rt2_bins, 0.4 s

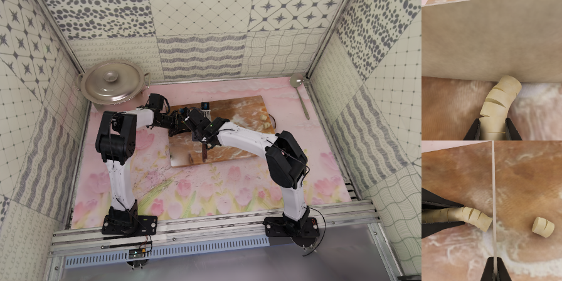R 356 35 106, 61 8 -79, 5 -100 -6, 3. L 416 103 43, 14 -83 -55, -99 -12 -6, 23. Camera -185 20 944, 51 -1 -86, 1 -100 2

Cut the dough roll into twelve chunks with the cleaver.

0 126 130 128 128 129 130 255 128 128 128 128 127 128 193
